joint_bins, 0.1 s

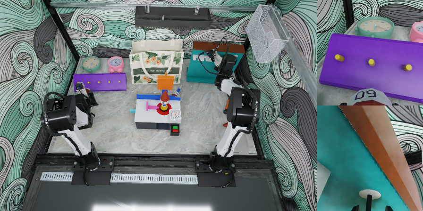R joints -4 109 69 26 15 -62, 550 -395 218, 91 -34 -23, 5 -47 88, 26. L joints 14 100 19 65 0 0, 383 402 92, 93 24 -28, 25 -97 0, 45. Camera -194 -12 931, 51 0 -86, 1 -100 1

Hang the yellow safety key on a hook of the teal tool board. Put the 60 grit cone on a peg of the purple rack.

128 128 128 128 128 128 0 128 128 128 128 128 128 0
